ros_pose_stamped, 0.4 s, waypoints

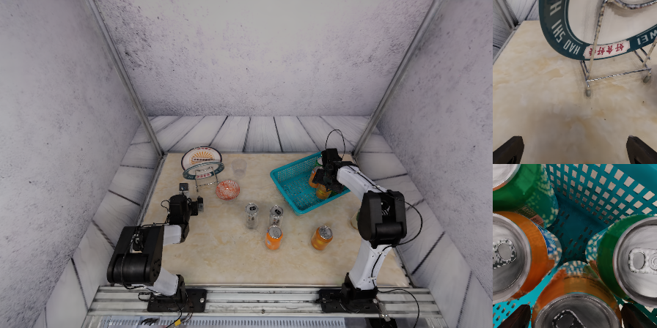R 455 -320 102, 39 -22 -90, -51 -86 -1, 76. L 384 325 81, 87 9 -48, 8 -100 -6, 88. Camera -125 53 898, 66 1 -75, 0 -100 -1
right_pose: {position: {x: 0.4548, y: -0.3196, z: 0.1019}, orientation: {x: 0.939, y: -0.259, z: 0.221, w: 0.057}}
right_gripper: {position: 0.0756}
left_pose: {position: {x: 0.3844, y: 0.3253, z: 0.0813}, orientation: {x: -0.861, y: -0.018, z: -0.507, w: 0.044}}
left_gripper: {position: 0.0882}

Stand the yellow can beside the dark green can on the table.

right_pose: {position: {x: 0.4544, y: -0.3197, z: 0.1017}, orientation: {x: 0.939, y: -0.258, z: 0.221, w: 0.056}}
right_gripper: {position: 0.0700}
left_pose: {position: {x: 0.3846, y: 0.3254, z: 0.0816}, orientation: {x: -0.860, y: -0.018, z: -0.507, w: 0.045}}
